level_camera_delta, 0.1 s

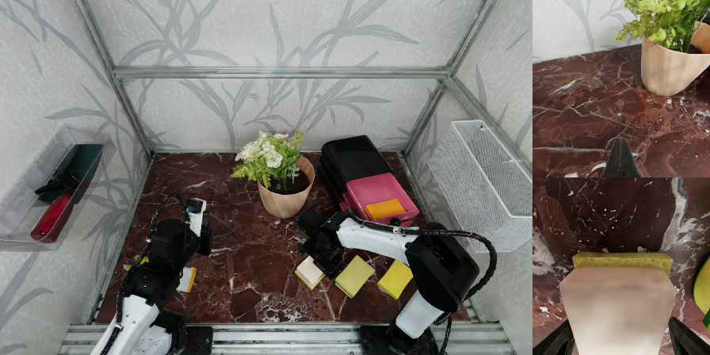R 166 845 342, -3 100 3, 69 4 -73, 82. L -168 675 394, 27 43 86, 95 -1 -30, 0. Camera 882, 0 77 64, 100 0 0

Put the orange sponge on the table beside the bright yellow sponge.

R509449502500502501501 L500500500
